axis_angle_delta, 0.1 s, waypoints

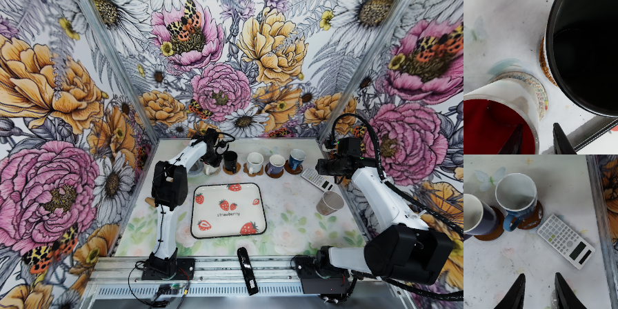R 358 -359 197, 55 -4 -83, -8 -100 0, 32. L 473 140 79, 22 -17 -96, -58 -81 1, 31. Camera -65 58 794, 65 -1 -76, -1 -100 0

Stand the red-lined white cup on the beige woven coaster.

right position: 0.0 0.0 0.0; rotation: -0.64 0.35 -0.68 0.1
left position: 0.4 -0.3 0.3; rotation: -0.09 -0.74 0.67 0.7; gripper: 3.2
